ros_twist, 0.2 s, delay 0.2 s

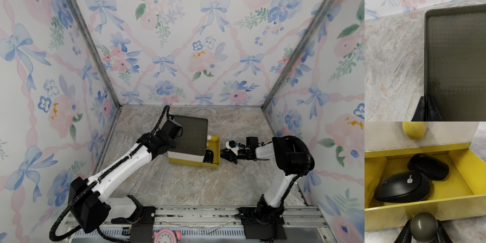R 321 -165 29, 22 90 -37, 97 -25 -4, 29. L 311 150 223, 69 -2 -72, -14 -98 -11, 5. Camera -112 85 859, 64 -1 -77, 0 -100 1

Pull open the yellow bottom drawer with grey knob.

right_twist: {linear: {x: -0.005, y: -0.042, z: 0.001}, angular: {x: -0.05, y: 0.01, z: -0.01}}
right_gripper: {position: 0.026}
left_twist: {linear: {x: -0.001, y: 0.002, z: 0.000}, angular: {x: 0.00, y: 0.00, z: 0.00}}
left_gripper: {position: 0.000}
